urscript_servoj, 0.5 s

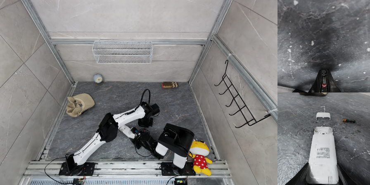R joints 57 102 12 60 6 3, 202 -27 15, 56 66 -50, 77 -64 1, 53. L joints -56 149 135 -75 0 -48, 276 -115 13, -1 -1 -100, -15 -99 1, 9. Camera -127 -60 893, 64 -1 -77, 0 -100 1
servoj([0.9871, 1.7811, 0.2016, 1.0488, 0.1034, 0.0519]) # right
rq_move(114) # right
servoj([-0.9788, 2.6050, 2.3560, -1.3133, 0.0051, -0.8303]) # left
rq_move(231) # left

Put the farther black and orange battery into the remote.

servoj([0.9880, 1.7960, 0.1979, 1.0346, 0.1032, 0.0539]) # right
rq_move(146) # right
servoj([-0.9783, 2.6259, 2.3841, -1.3319, 0.0012, -0.8300]) # left
rq_move(247) # left
